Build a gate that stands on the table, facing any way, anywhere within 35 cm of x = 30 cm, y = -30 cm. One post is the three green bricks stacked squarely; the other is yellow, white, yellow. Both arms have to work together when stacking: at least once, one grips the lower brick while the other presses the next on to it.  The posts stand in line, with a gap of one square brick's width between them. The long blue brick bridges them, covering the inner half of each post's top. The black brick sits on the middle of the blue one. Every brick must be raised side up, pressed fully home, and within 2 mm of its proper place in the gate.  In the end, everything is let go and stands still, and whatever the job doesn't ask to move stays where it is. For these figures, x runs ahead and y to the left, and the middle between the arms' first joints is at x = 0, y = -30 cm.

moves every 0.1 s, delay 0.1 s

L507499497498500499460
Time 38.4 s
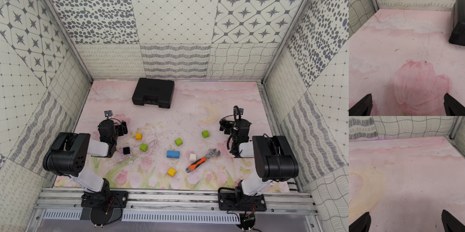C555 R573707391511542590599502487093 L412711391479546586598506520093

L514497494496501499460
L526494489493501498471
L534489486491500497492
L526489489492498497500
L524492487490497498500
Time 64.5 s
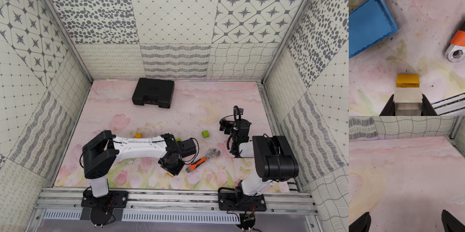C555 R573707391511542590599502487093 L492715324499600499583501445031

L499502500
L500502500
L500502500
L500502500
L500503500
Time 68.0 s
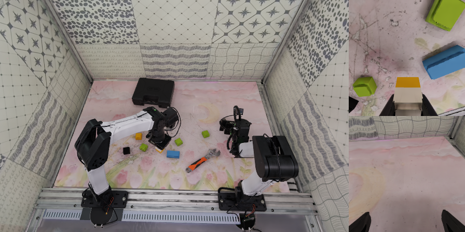C555 R573707391511542590599502487093 L477707353499600499580501440031

L488501527500506499490
L490503529500505498490
L495503525501505497490
L499503520502505497490
L502504515502504497490
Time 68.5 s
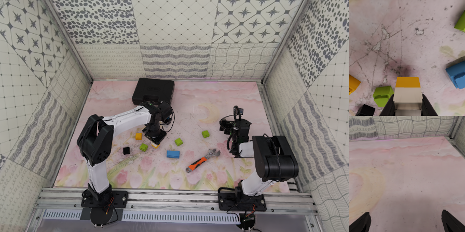C555 R573707391511542590599502487093 L471712361497600496577500437031

L504504512502503497490
L504505510502503497490
L503504507502502497490
L502504505
L502506503
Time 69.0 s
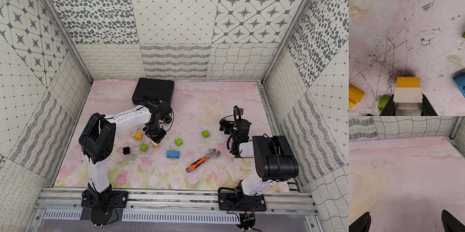C555 R573707391511542590599502487093 L471714363498600498576500435031

L502505502
L502506502
L501506502
L501504502
L501502502
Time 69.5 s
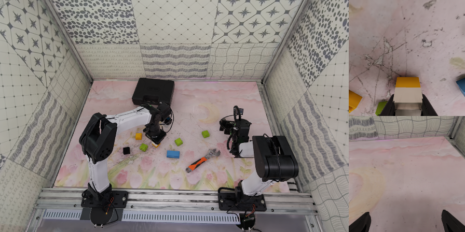C555 R573707391511542590599502487093 L471716363498600498576500434031

L501501502
L501501502
L501501502
L501501502
L501501502
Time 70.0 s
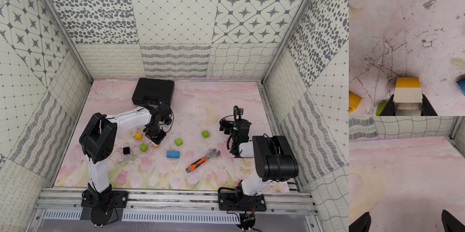C555 R573707391511542590599502487093 L471716363499600498575500434031

L501501502
L501501502500500500522
L501500502500500500522
R493499497494497500464 L501500501500500500520
R486497494488495501464 L501498500
R478494492482492501481 L501496499
R473492491478490501500 L501496499
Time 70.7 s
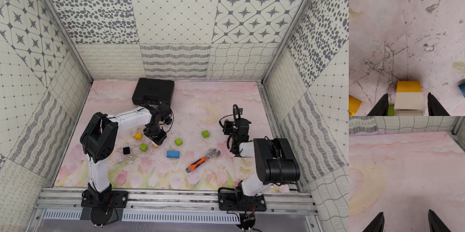C555 R570704390507549587600501491058 L471717364499600498575500434051

R471502485473489500500 L501496499
R471512479469489500500 L501496499
R471517474467489499500 L501488500
R472515474467489498500 L500481500
R473513474468488497500 L498471502501496499500
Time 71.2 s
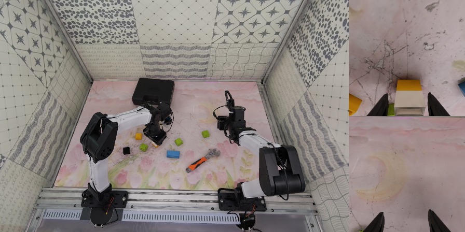C555 R559702389497570571600501503058 L471716364499600498575500434051

R474515473468488496500 L494464501501493499500
R474516471468488495500 L484468503501486499506
R474515470468488494500 L474473507501479499506
R475513471469488493500 L467482509501474500500
R476513471469489493500 L465489509500473500500
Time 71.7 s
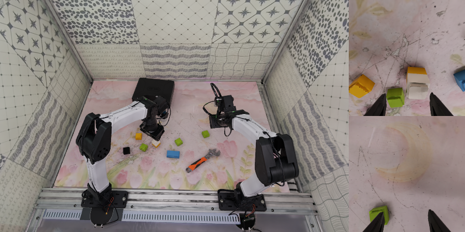C555 R548704385492589544599500517058 L465708367499600498585500447057

R478513470470489492500 L467494508500473500500
R479514470470489492500 L467496506501472499500
R484514471472490492500 L468500504501473499500
R489514473476491493500 L473501504501476499500
R494511475480493494500 L481500506502480499500
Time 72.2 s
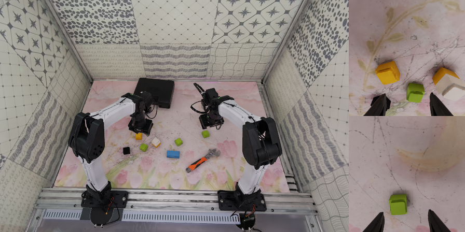C555 R538709380496599513596500529058 L451708371498600496598501479057

R498509479484494495500 L486502506503483499500
R499507484488495496500 L489503504502486499500
R500506487490496497500 L490504502502487499500
R499505488491496497500 L491503503502489499500
R499504489492497497500 L494502502502491499500
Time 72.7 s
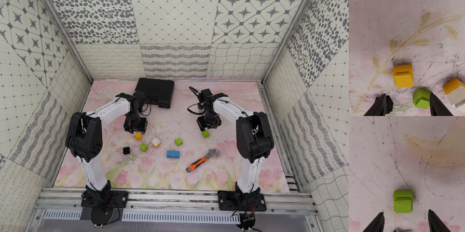C555 R538711378499600505595500532058 L447710373499600497600501493057

R499504490493497498500 L496504501502493499500
R500504490494497498500 L498506500502493499500
R501505491495498499500 L498508499501493499500
R501504492495498499500 L498506500502494499500
R501504492495498499500 L499503501502496499500
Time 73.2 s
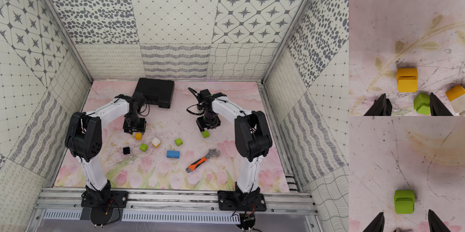C555 R537712378499600504594500533058 L446712374499600498600501499057

R501504491495498499500 L499502500501497499500
R501504491495498499500 L499500500501497499500
R501504491495498499500
R501504492495499499500
R501502493496499499500
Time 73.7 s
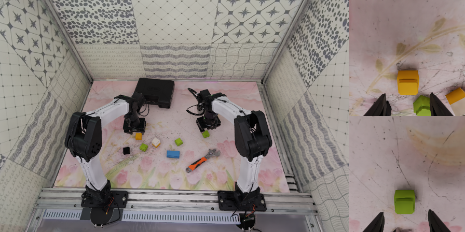C555 R537713377500600501594500534058 L446713374499600498600501501057

R500500495
R499498498 L500498500
R499498500 L500497500
R499498501 L500497500
R499498502
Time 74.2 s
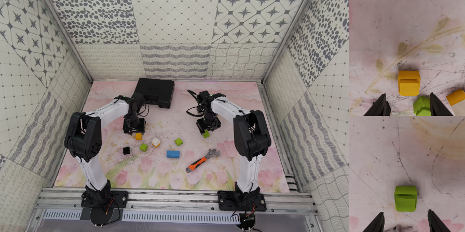C555 R538713375500600498594500534058 L446713374500600499600500503057

R499498502
R499499502
hold
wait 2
L500507500
L500513500
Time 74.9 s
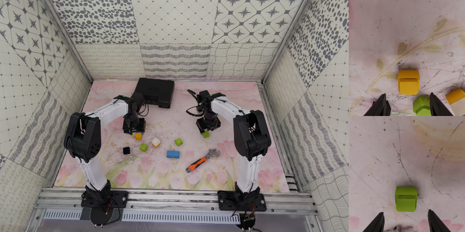C555 R537713376500600499594500535058 L446713374500600499600500503057

L500514500
L501514501
L501514503
L501514502
L501515502
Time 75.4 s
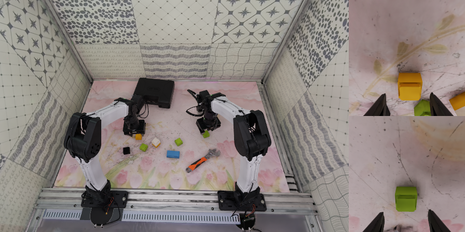C555 R537713376500600499594500535058 L446716373500600500600500503057

L501517501
L500517501
L500517500
L500515500497501501500
L500513499497501501500
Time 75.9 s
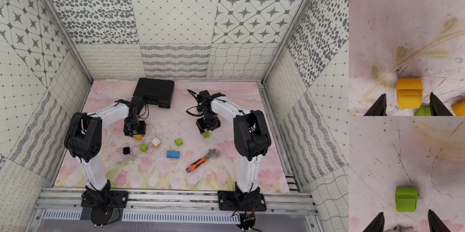C555 R537713376500600499594500535058 L446718373501600501600499503057

L500512499497501501500
L500511499498501501500
L500511498497501502500
L500511498497501502500
L500509498
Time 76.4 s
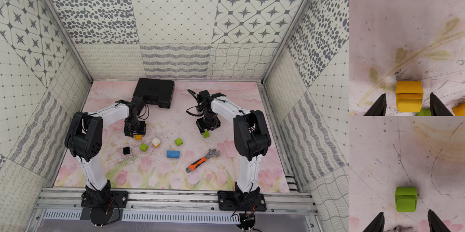C555 R537713376500600499594500535058 L446720373500600499600500503057

L500504500
hold
hold
hold
hold
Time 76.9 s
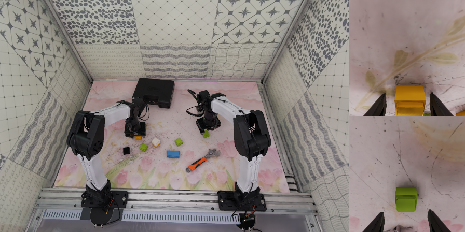C555 R537713376500600499594500535058 L446721373500600498600500503057

L500499501501500500460
L500499501501500500460
L500499501500500500461
L500500501500500500470
L500500500500500500470
